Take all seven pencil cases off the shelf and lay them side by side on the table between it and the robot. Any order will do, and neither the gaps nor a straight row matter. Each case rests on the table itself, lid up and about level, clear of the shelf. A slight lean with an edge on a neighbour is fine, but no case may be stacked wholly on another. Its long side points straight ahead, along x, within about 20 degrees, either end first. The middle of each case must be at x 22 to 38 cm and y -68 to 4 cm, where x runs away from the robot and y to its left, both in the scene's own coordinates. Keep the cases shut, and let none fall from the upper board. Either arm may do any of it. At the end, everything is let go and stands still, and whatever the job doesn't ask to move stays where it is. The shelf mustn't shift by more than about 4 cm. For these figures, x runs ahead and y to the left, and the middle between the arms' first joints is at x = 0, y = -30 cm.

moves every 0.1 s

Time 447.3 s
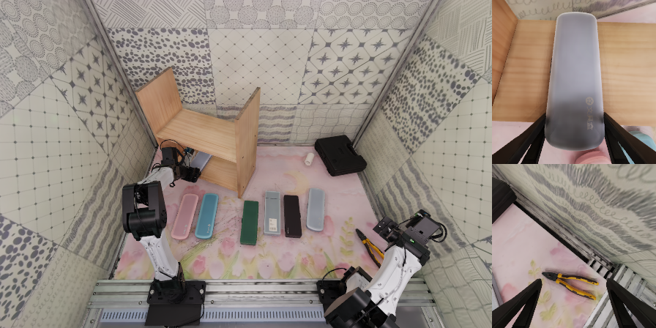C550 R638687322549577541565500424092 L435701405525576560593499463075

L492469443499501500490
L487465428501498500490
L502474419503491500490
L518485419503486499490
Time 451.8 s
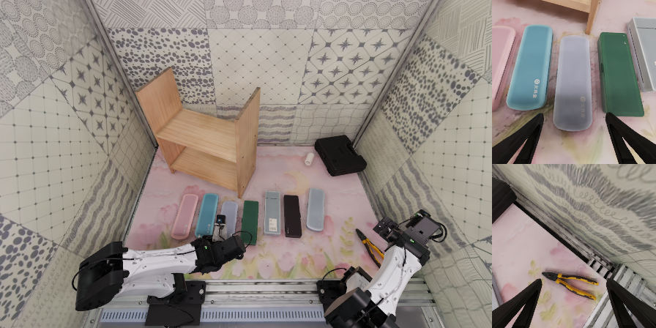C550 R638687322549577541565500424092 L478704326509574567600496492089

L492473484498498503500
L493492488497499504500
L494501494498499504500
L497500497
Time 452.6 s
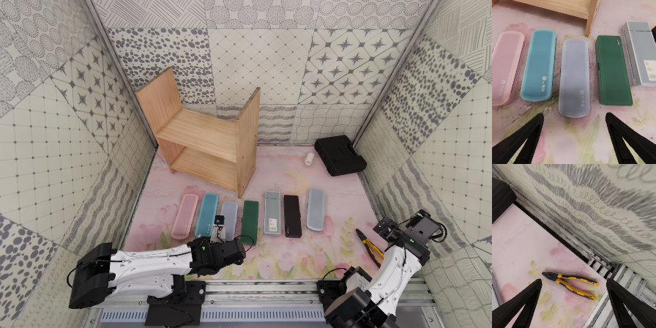C550 R638687322549577541565500424092 L476700322507575566600498491089

hold
hold
hold
hold
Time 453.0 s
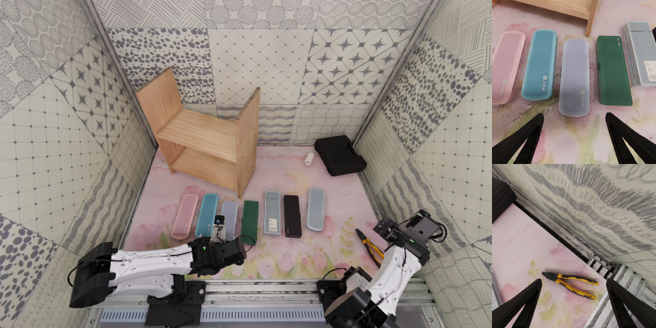C550 R638687322549577541565500424092 L476699322506575566600498492089

hold
hold
hold
hold
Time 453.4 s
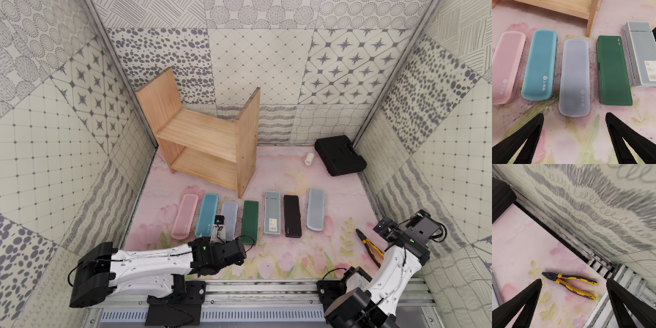C550 R638687322549577541565500424092 L476699322506575566600499492089

hold
hold
hold
hold
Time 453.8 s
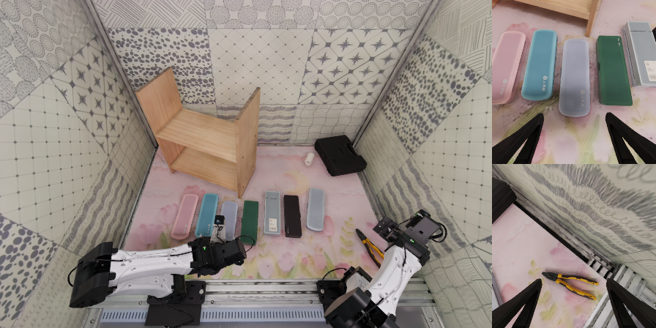C550 R638687322549577541565500424092 L476699322506575566600499492089

hold
hold
hold
hold
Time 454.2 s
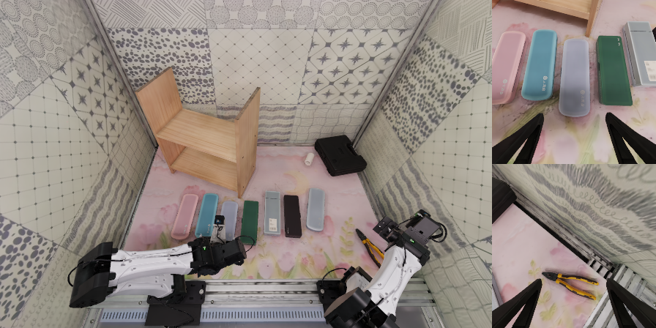C550 R638687322549577541565500424092 L476699322506575566600499492089

done
